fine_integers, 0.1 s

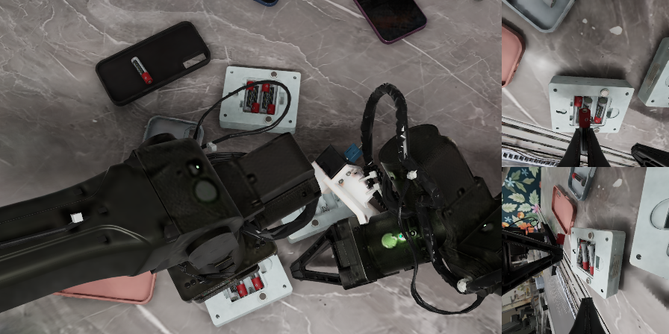R 138 -23 66, -16 83 -53, 24 -49 -84, 0. L 140 59 74, -1 -6 -100, 48 -87 5, 9. Camera 11 13 723, 35 3 -94, 1 -100 -3
13825,-2282,6603,-21033,-3589,289,0,13975,5917,7431,29841,7714,-331,920

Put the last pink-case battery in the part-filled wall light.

13655,-1889,6195,-21004,-3503,-25,0,13713,4143,7071,29764,6753,-888,196
